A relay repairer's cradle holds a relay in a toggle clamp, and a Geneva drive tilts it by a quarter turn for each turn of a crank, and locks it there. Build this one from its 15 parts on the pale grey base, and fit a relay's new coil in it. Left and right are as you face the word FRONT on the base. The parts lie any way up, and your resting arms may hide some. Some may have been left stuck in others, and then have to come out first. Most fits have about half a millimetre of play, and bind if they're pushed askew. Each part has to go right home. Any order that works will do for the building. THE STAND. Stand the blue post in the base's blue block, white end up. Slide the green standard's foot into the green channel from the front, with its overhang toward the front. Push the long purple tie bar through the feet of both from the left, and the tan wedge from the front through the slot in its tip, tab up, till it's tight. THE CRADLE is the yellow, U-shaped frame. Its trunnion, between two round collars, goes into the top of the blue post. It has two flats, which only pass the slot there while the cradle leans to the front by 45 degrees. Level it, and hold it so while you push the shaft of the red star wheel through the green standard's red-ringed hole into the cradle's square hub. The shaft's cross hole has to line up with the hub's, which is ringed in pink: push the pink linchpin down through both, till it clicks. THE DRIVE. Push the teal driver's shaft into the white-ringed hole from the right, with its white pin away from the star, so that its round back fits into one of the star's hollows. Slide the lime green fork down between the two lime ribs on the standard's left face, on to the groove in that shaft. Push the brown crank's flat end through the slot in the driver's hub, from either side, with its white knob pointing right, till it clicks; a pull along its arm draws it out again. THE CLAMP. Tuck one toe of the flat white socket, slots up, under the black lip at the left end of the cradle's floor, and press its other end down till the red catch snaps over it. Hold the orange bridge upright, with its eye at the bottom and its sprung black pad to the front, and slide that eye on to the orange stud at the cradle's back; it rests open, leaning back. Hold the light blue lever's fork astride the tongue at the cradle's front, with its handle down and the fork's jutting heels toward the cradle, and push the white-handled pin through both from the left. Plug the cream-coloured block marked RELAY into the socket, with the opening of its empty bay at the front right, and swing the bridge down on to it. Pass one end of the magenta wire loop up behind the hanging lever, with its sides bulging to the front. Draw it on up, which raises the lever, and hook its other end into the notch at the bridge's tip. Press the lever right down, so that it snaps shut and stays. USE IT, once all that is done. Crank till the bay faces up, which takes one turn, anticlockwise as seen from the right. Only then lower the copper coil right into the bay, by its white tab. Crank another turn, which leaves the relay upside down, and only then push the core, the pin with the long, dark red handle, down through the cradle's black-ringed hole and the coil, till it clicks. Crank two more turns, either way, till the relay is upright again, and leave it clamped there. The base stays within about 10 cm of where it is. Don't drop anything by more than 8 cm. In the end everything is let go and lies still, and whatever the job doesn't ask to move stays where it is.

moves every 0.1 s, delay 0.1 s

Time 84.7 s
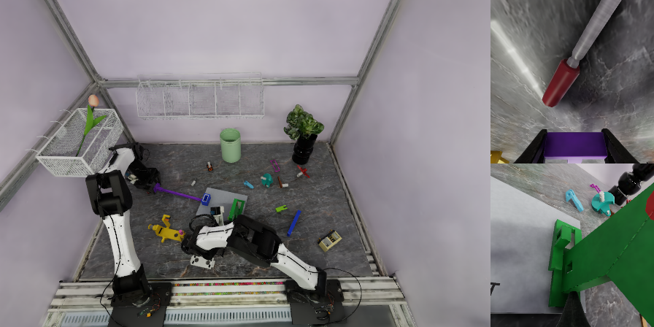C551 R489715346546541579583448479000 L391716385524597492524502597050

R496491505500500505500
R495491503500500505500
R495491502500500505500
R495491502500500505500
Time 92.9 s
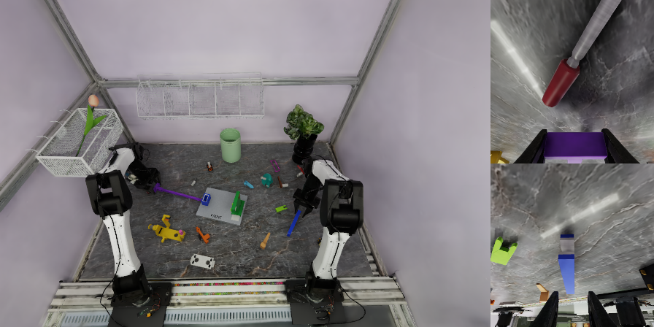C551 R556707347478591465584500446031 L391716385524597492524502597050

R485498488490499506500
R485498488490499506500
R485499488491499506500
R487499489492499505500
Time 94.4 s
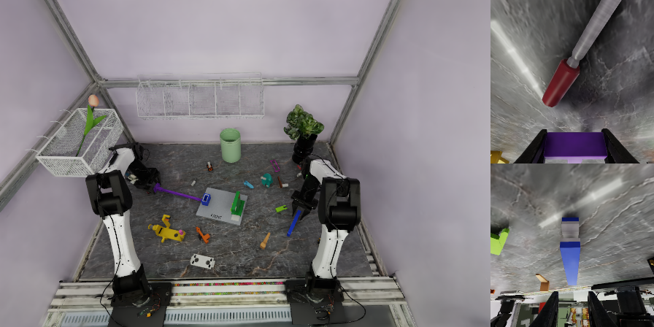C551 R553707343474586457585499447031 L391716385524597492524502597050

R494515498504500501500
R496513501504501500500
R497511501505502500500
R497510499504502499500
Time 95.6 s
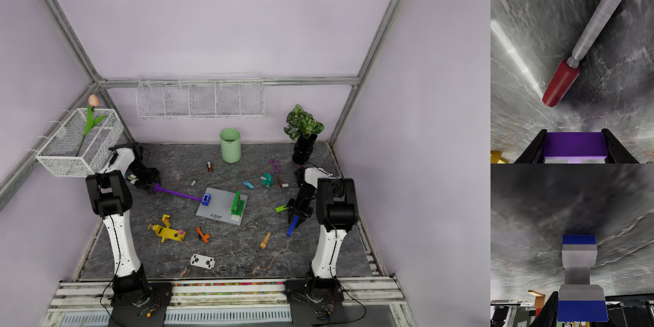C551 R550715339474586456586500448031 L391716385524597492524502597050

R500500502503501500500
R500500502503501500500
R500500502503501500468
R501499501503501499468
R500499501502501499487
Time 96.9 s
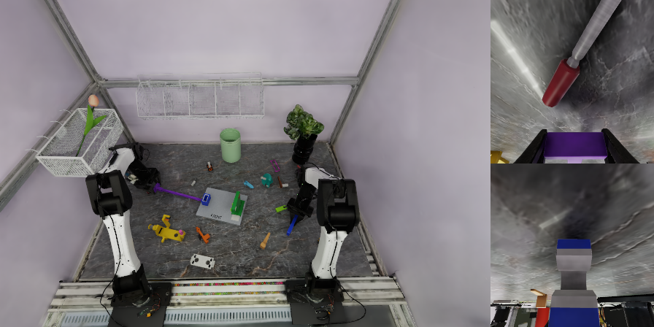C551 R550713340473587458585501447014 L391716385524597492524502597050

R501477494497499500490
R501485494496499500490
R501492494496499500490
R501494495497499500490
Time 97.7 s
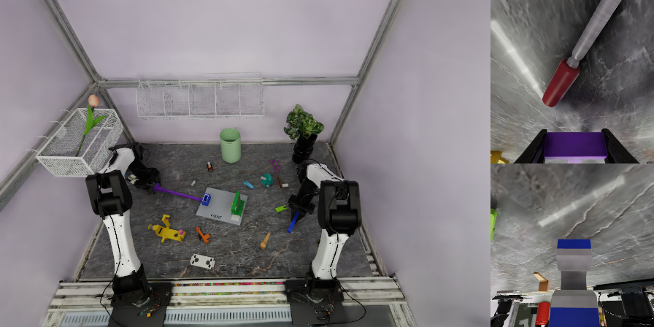C551 R550707339473586457585500447014 L391716385524597492524502597050

hold
hold
hold
hold
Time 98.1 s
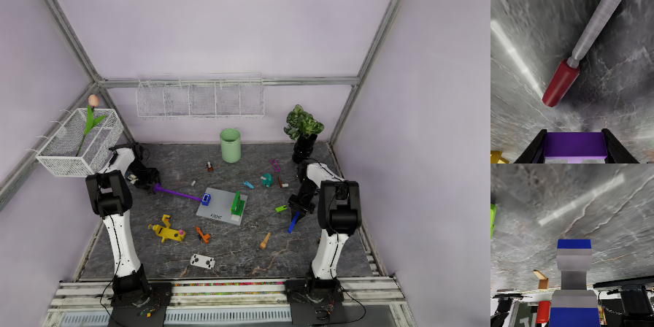C551 R550706339473586456585500448014 L391716385524597492524502597050

hold
R500485500503499497490
R500470499507499495490
R492450502514498492490
R485436504520498490490
R473435508523499489490
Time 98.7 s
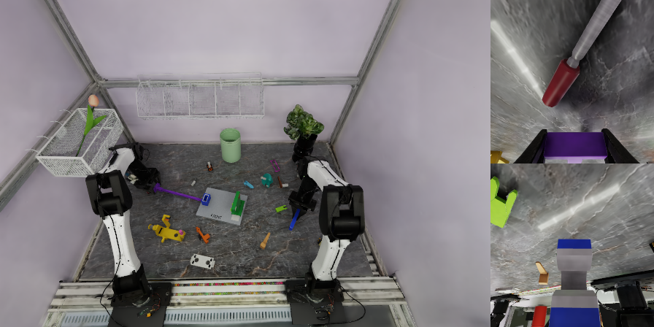C551 R549698340479591464587501451014 L391716385524597492524502597050

R467442510523500489490
R460454514522502489490
R455461518523503489490
R457470521521505491490
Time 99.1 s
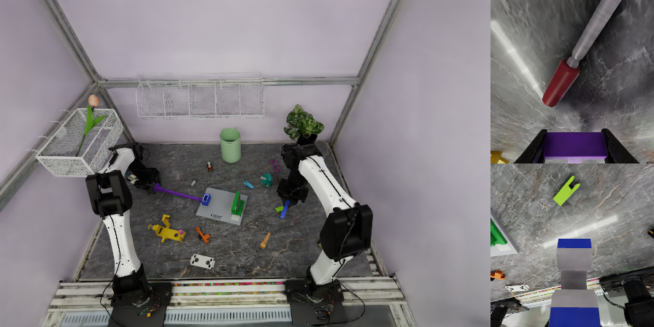C551 R536678343489599487591505458014 L391716385524597492524502597050

R460476522521506493490
R465482524519507495490
R473490523515507495490
R469494525515506496490
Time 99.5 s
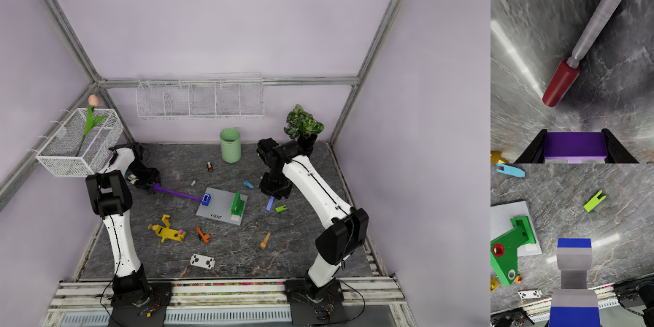C551 R523670346495600505592506460014 L391716385524597492524502597050

R465496526516505495490
R457494527518503495490
R465495525516503497490
R465496526516504498490
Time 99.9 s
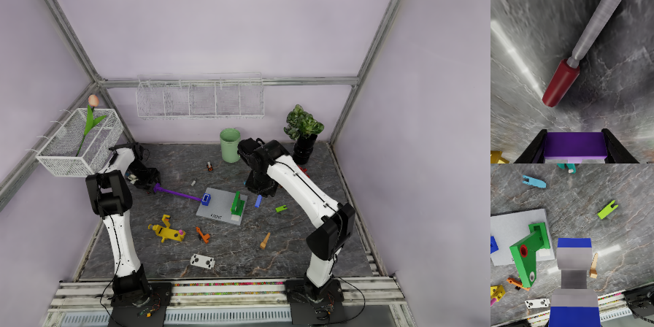C551 R512668349501599515592505462014 L391716385524597492524502597050

R464496527517504497490
R456495528519503497490
R464497523516503498490
R465499522516504498490
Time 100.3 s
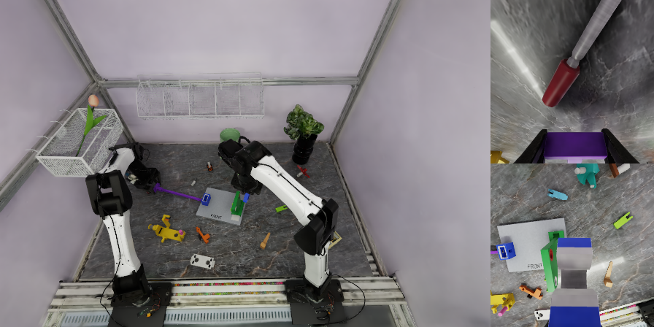C551 R501667353505596527593505465014 L391716385524597492524502597050

R464499525518504498490
R455499527520503497490
R464501521516502498490
R465504521517503497490
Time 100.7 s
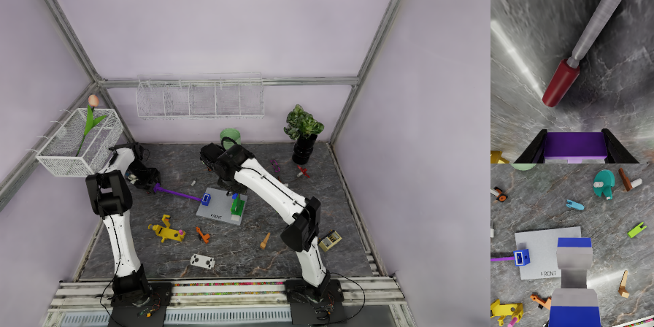C551 R490667357508592538594506466014 L391716385524597492524502597050

R466504522518503496490
R458504525521502496490
R453511522521501496490
R456515521521502495490
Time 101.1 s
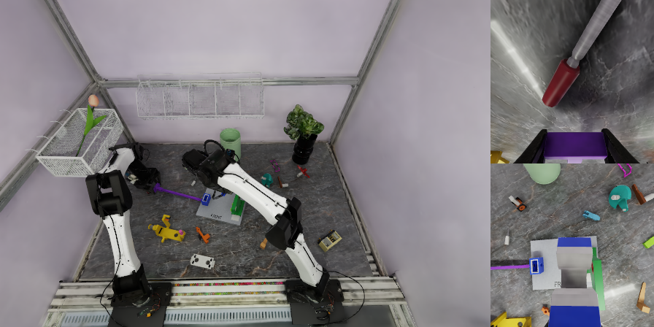C551 R479669360511586549595505469014 L391716385524597492524502597050

R457514524522502496490
R467508522519503499490
R470512520520502498490
R470515519521502498490
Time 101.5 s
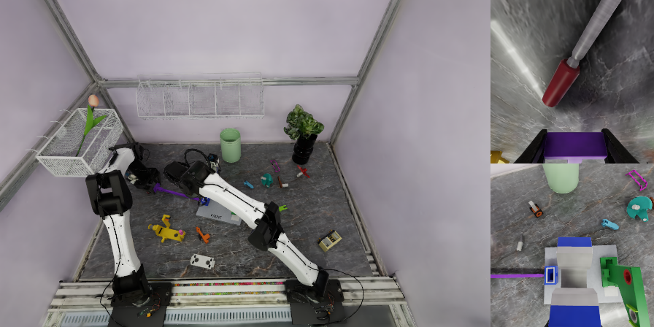C551 R468675364515578561596503472014 L391716385524597492524502597050

R463520520523501498490
R463531518523500497490
R468534516522500497490
R475527515521500499490
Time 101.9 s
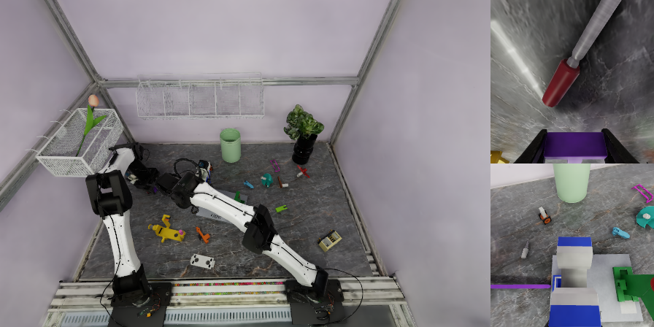C551 R461684366519568571597499474014 L391716385524597492524502597050

R476514515521500502490
R479502514518501505490
R483501511516501504490
R488507508514501502490
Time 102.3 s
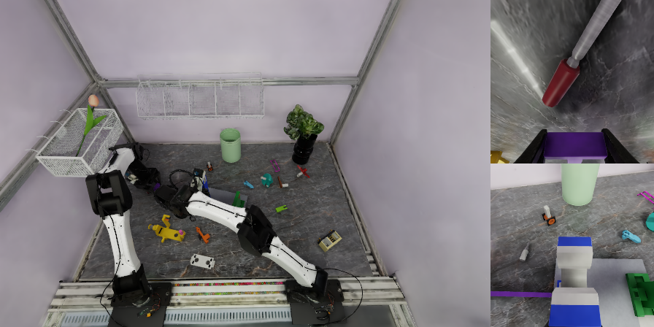C551 R457690368520559578597499476014 L391716385524597492524502597050

R491513506512501500490
R491511505511500501490
R490505505511500503490
R490504505511500503490
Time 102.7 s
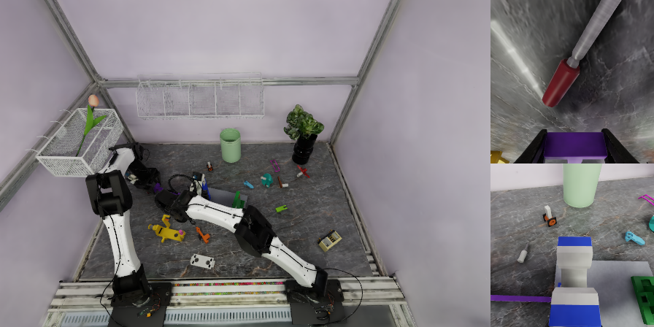C551 R457695369521555581597497476014 L391716385524597492524502597050

R490500504511500503490
R491496504511501504490
R492495504509501504490
R493493504509501504490
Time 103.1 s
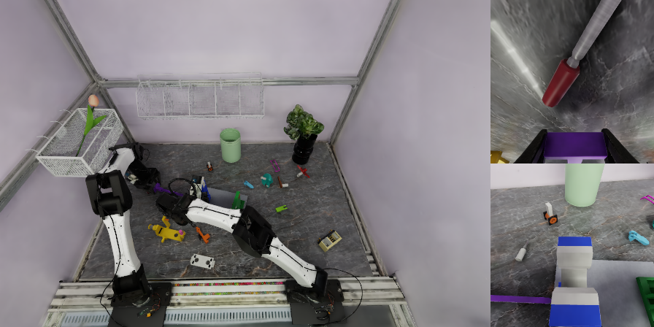C551 R456698369521552583597496477014 L391716385524597492524502597050

R494494504508501504490
R494494503508501504490
R494493503507501504490
R494493502506501504490
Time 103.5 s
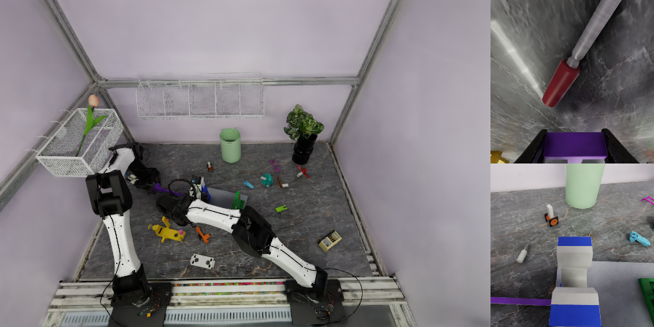C551 R456698370521550584597497477014 L391716385524597492524502597050

R495493502505501503490
R497495502503501502490
R499497501
hold
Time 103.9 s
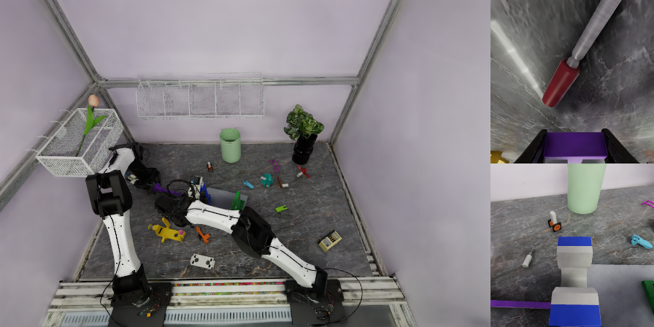C551 R455697370521547586597500477014 L391716385524597492524502597050

hold
hold
R501502501498501502490
R504504502496501502490
R505505502496501502490
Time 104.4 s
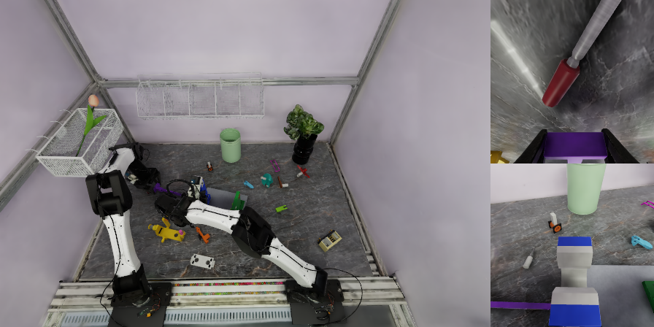C551 R454696370521546586597501476014 L391716385524597492524502597050

R504507501496501501490
R502508500496500501490
R502508500496500501490
R502508500496500500490
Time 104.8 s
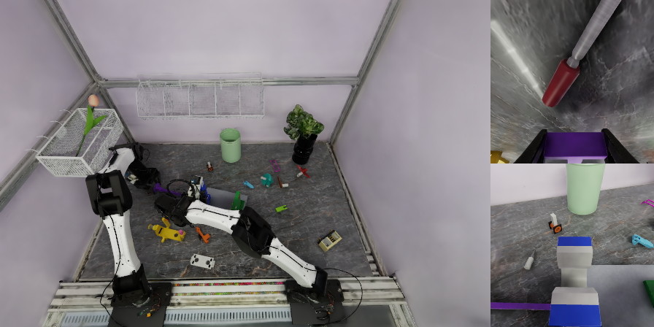C551 R454696370521546586597502476014 L391716385524597492524502597050

R502508500496500500490
R502508500496499500490
R503508501496499500490
R502508500496499500490
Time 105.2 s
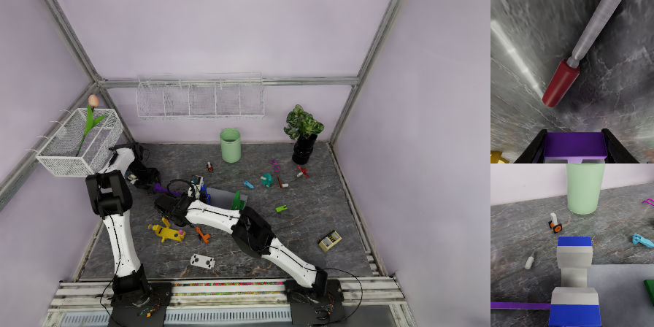C551 R454697370520547586597503476014 L391716385524597492524502597050

R502505500
R501501501
R502500501
hold
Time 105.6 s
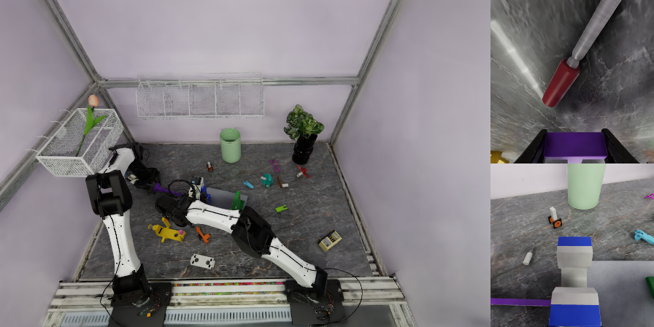C551 R454698370520549585597502476014 L391716385524597492524502597050

hold
hold
R501501501
R501503501
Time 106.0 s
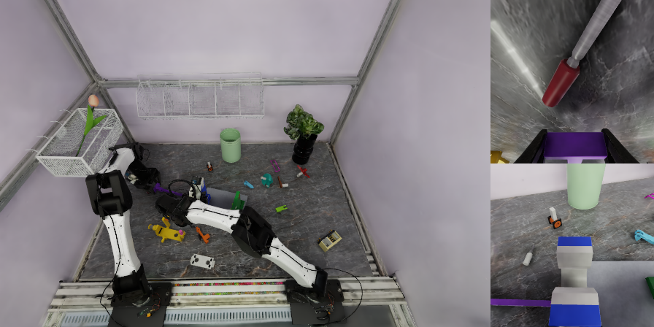C551 R455699370520549585597503476014 L391716385524597492524502597050

R501503501
R501504501
R502504501
R502505501499500499490
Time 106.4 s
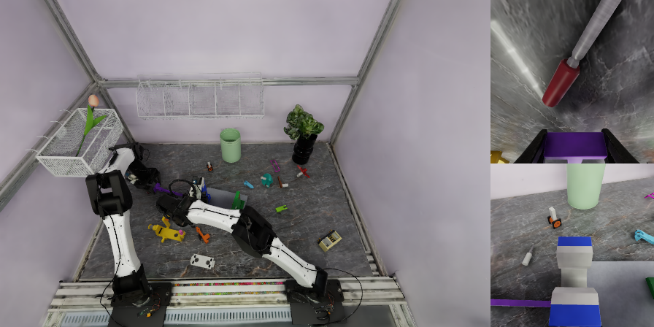C551 R455699370519549585597503476014 L391716385524597492524502597050

R502504501
R502504501
R502504501
R502504501
R502504501
R502504501
R502504501
R502504501
R502504501
R502504501
R502503501
R502503501
R502503501
R502503501
R501503501
R502503500
R502503499499500498490
R502504499
